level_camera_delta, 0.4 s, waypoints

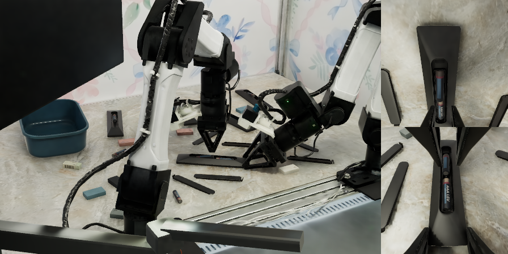R 150 625 1228, -78 62 10, 12 0 99, 43. L 62 591 1241, 2 100 4, 12 -4 99, 15. Camera 639, 1 40 92, 100 -1 0

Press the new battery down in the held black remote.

R500500500500500500489 L497505498499500501485
